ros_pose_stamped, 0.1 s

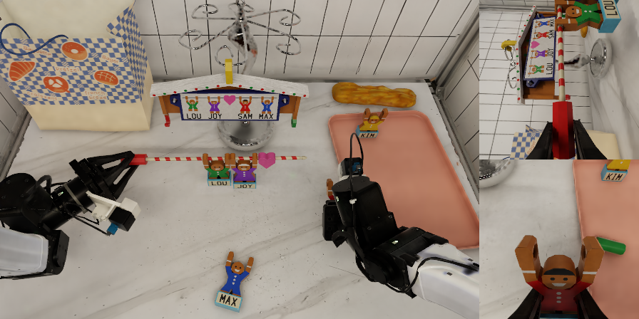R 315 -206 75, 70 -3 -72, 0 -100 4, 35. L 374 207 154, 67 -74 0, -4 -4 -100, 20. Camera 4 5 714, 56 -1 -83, -1 -100 1
right_pose: {position: {x: 0.3149, y: -0.2062, z: 0.0747}, orientation: {x: 0.926, y: 0.010, z: 0.377, w: 0.018}}
right_gripper: {position: 0.0354}
left_pose: {position: {x: 0.3743, y: 0.2073, z: 0.1539}, orientation: {x: -0.273, y: 0.653, z: -0.666, w: 0.235}}
left_gripper: {position: 0.0197}

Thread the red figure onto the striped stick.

right_pose: {position: {x: 0.3447, y: -0.1990, z: 0.1173}, orientation: {x: 0.852, y: 0.001, z: 0.524, w: 0.016}}
right_gripper: {position: 0.0000}
left_pose: {position: {x: 0.3743, y: 0.2073, z: 0.1537}, orientation: {x: -0.273, y: 0.653, z: -0.666, w: 0.235}}
left_gripper: {position: 0.0000}
